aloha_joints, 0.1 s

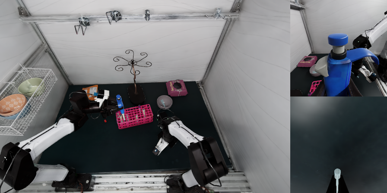R joints 24 86 51 -55 0 -115, 217 -210 42, -1 -1 -100, 65 76 -1, 6. L joints -21 77 53 21 59 6, 293 43 318, 17 -98 -2, -98 -17 -5, 32. Camera -112 -110 876, 64 5 -77, 6 -100 -1
[-0.360, 1.341, 0.922, 0.359, 1.033, 0.107, 0.35, 0.412, 1.508, 0.889, -0.956, 0.000, -2.007, 0.07]

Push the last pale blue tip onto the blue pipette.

[-0.360, 1.341, 0.922, 0.359, 1.033, 0.107, 0.00, 0.411, 1.495, 0.923, -0.986, -0.005, -2.009, 0.00]
